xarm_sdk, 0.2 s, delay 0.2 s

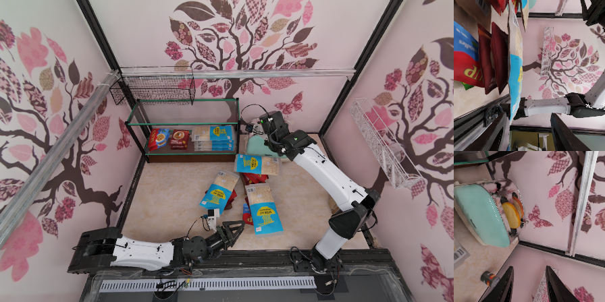R 428 -144 356, 86 -22 -47, 43 -21 88, 40. L 94 12 177, 50 -87 -4, 3 -3 100, 54. Camera -123 61 883, 64 0 -77, -2 -100 -1
right.set_servo_cartesian([427.9, -144.2, 355.9, 118.0, -4.8, 72.8])
right.set_gripper_position(371)
left.set_servo_cartesian([93.9, 11.9, 177.1, 92.3, 0.7, 30.0])
left.set_gripper_position(497)

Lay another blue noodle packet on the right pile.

right.set_servo_cartesian([429.5, -142.7, 354.0, 118.3, -4.4, 73.0])
right.set_gripper_position(368)
left.set_servo_cartesian([96.5, 0.6, 164.3, 94.3, 0.4, 29.2])
left.set_gripper_position(498)
